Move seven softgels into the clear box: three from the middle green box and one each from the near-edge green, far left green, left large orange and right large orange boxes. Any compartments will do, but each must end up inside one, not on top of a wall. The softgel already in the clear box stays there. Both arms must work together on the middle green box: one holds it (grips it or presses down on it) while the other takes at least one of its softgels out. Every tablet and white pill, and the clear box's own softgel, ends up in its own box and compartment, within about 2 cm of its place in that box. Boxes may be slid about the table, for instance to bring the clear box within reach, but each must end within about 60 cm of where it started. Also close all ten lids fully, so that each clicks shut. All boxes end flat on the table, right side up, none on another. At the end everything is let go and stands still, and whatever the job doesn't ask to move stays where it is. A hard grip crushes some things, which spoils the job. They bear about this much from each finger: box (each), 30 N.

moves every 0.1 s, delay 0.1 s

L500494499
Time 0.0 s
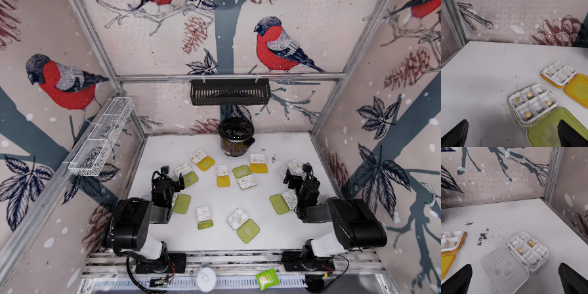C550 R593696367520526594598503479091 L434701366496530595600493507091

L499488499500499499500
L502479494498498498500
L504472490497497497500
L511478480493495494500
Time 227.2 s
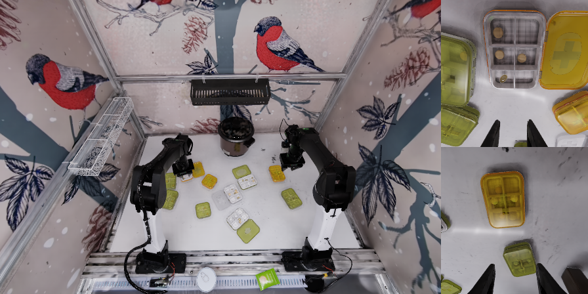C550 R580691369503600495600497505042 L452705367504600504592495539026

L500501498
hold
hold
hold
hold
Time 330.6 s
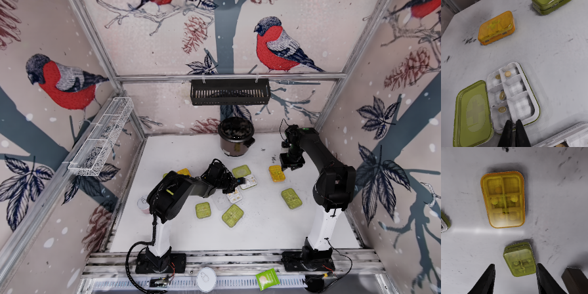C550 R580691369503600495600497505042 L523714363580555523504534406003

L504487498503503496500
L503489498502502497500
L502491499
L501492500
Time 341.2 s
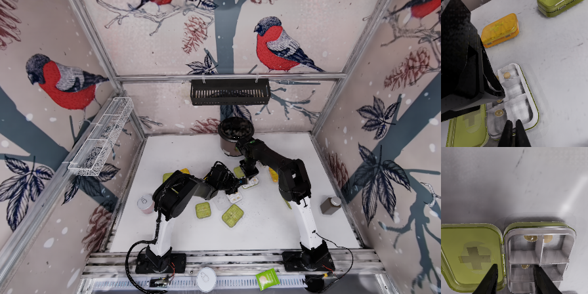C550 R534716376498600496536497407036 L526716364582551527508535407003

R500500498 L494513494496500504500
R500502498 L495513494496500504500
R500504498 L495513494496500504500
R500505498498500500500 L494513494496500504500
R500507498 L495513494496500504500
R500506498 L495513494496500504500
R500504498 L494513494496500504500
R500502498 L494514494496500504500
R500502498 L494513495496500504500
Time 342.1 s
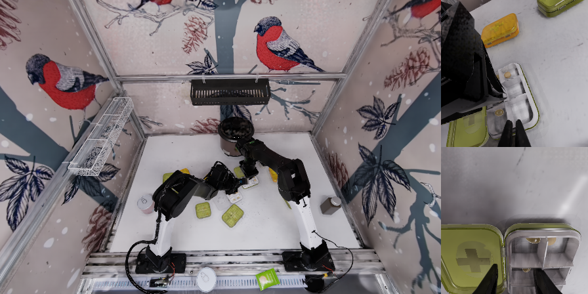C550 R534717376499600495536496407036 L526716364582551527508535407003

R501502498 L494513495496500504500
R501502498 L495513494496500504500
R501502498 L495513494496500504500
R501502498 L494513495496500504500
R501502498 L494513494496500504500
R501501498 L495513494496500504500
R501501498 L495513495496500504500
R501501498 L494513495496500504500
R501501498 L495513495496500504500
R501501500 L495513494496500504500
R500501502 L494513494496500504500
R499501504500501500500 L494513494496500504500
R499500506 L494513494496500504500
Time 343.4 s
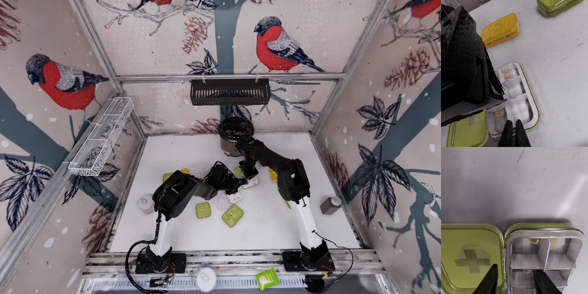C550 R533718376498600494536495407036 L526716364582551527508535407003

R498497505 L494513495496500504500
R498497505 L494513495496500504500
R498496505 L494513495496500504500
R498496505 L494513494496500504500
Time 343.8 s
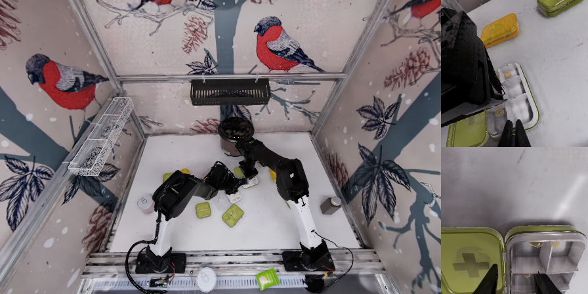C550 R533718376499600493536494407036 L526716364582551526508535407003

R498493505503501501500 L495513495496500504500
R497491506504501501500 L495513494496500504500
R497483507505501502500 L494513495496500504500
R496475509507500503500 L494513495496499504500
R496469509508500504500 L494513494496500504500
R495463510510501505500 L494513495496500504500
R496462508510501505500 L494513495496500504500
R497463506510501504500 L495513494496500504500
R501469499508502503500 L495513495496500504500
R504476492507502502500 L494513495496500504500
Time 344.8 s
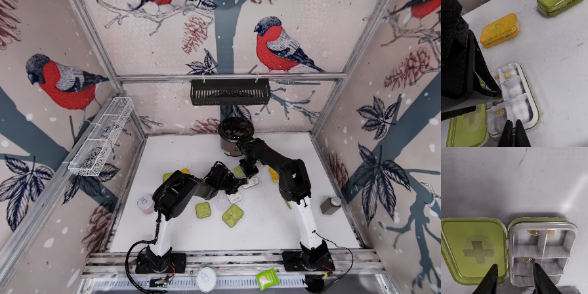C550 R534713376497600496536497407036 L526716364582551526508535407003

R503481494506502502500 L494513494496500504500
R499482501507502503500 L494513495496499504500
R494486510508501503500 L494513494496500504500
R494491510507501503500 L494513495496500504500
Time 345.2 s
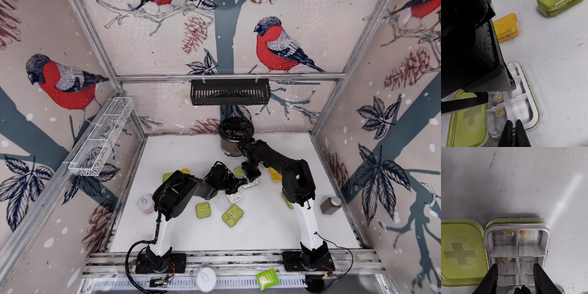C550 R536713371498600493536494407036 L526716364582551526508535407003

R494492510507501502500 L494513495496500504500
R494494510506501502500 L494513495496500504500
R495494509506501502473 L494513495496499504500
R495493509506501502473 L494513495496499504500
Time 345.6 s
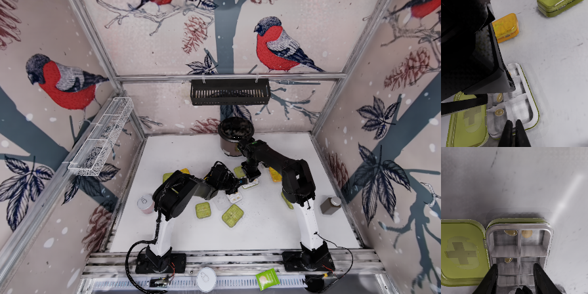C550 R536714372498600493536494407023 L526716364582551526508535407003

R495494509506501502487 L494513494496500504500
R495494509505501502500 L494513495496500504500
R495493509505501502500 L494513495496500504500
R496494508505501502500 L495513494496500504500
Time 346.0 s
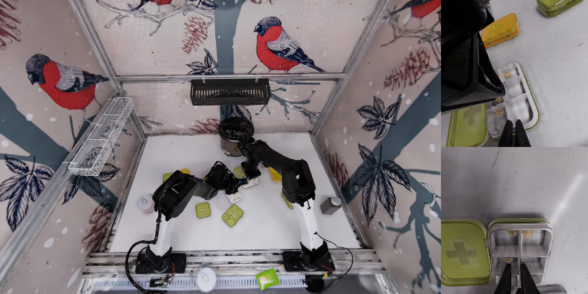C550 R535714372498600494536495407008 L526716364582551526508535407003

R496493508505501501500 L494513495496500504500
R497494507504501501500 L494513495496500504500
R498494504503501501500 L495513494496500504500
R499494504 L495513495496500504500
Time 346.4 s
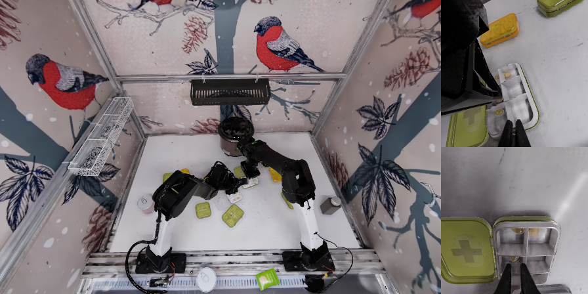C550 R534713373497600496535497406008 L526716364582551526508535407003

R500494503 L495513494496500504500
R501494502 L494513495496500504500
R501494502 L494513495496500504500
R501494502 L495513494496500504500
R501495501 L494513494496500504500
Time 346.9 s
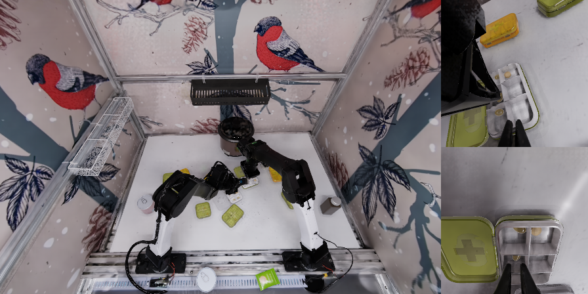C550 R534713374496600497535498406008 L526716364582551526508535407003

R501496501 L494513495496500504500
R501498501 L494513495496500504500
L495513494496500504500
L494513494496500504500
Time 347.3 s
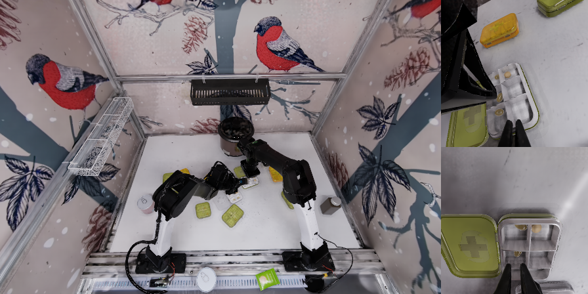C550 R534712374496600498535500406008 L526716364582551526508535407003

L494513495496500504500
R501498500500500499505 L494513495496499504500
R500495500500500499505 L495513494496500504500
R501491499499500499500 L494513495496500504500
R501489498497500499500 L494513495496500504500
R502494496495500498500 L495513494496500504500
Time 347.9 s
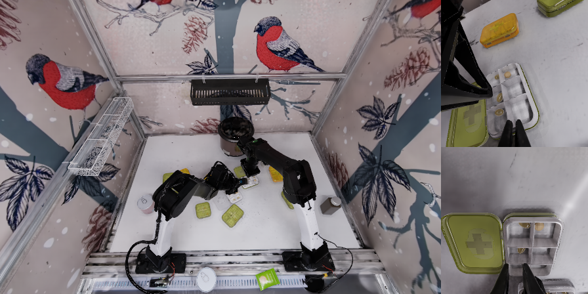C550 R534709375496600500534501406013 L526716364582551526508535407003

R503500495494500498500 L495513495496500504500
R505513492492500497500 L494513495496499504500
R505523491491500496500 L494513495496500504500
R504526492491500496500 L494513495496500504500
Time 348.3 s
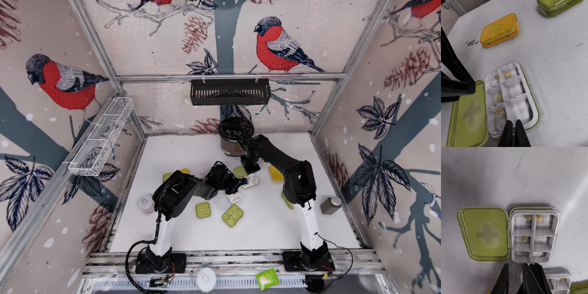C550 R534705376496600500534501406013 L526716364582551526508535407003

R503527493492500496500 L495513494496500504500
R503523494493500497500 L494513494496500504500
R503519494494500497500 L494513495496500504500
R503518495494500498500 L494513495496500504500
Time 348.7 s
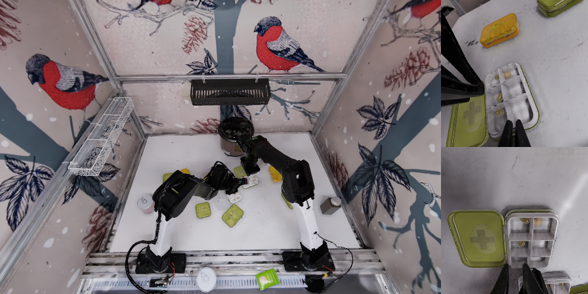C550 R534707375497600498534499406013 L526716364582551526508535407003

R503518495494500498500 L494513494496500504500
R503518495494500498500 L494513495496500504500
R503518494494500498500 L494513495496500504500
R502516494495500498500 L494513495496500504500
R501509495497500499500 L494513494496500504500
